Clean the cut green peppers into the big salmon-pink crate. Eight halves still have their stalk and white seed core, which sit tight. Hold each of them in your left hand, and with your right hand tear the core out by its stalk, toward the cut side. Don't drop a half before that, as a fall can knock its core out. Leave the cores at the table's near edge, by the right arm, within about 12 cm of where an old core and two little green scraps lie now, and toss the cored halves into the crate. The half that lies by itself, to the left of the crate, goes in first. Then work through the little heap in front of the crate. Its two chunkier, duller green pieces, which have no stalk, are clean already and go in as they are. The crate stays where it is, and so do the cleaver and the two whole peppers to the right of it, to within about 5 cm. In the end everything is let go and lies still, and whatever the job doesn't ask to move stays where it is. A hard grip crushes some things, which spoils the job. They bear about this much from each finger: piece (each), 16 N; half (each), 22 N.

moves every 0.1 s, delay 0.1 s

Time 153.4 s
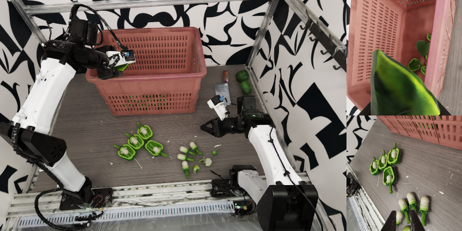C555 R528667352425559530563550559019 L447626399532573560516558420059

L506484531504499484500
L507481525504500485500
L507477524505500486500
L505477522506500487500
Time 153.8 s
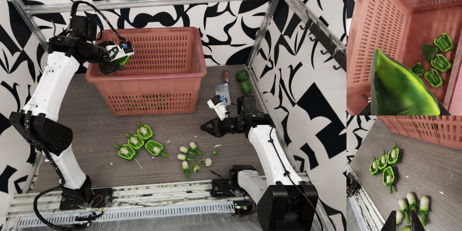C555 R528667352425559530563550559019 L446628408536572559525554419059

L505480518505501489500
L505480515505501490500
L506479514506501491500
L505480512505501491500
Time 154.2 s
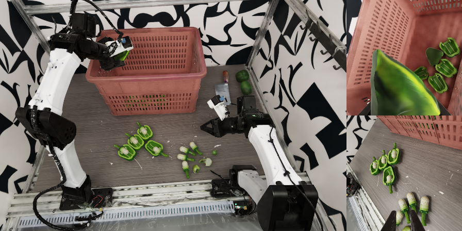C555 R528667352425559530563550559019 L445629414539570560530552420059

L505481511505501491500
L504480512505501491500
L504481510505501492500
L505480507505502493534
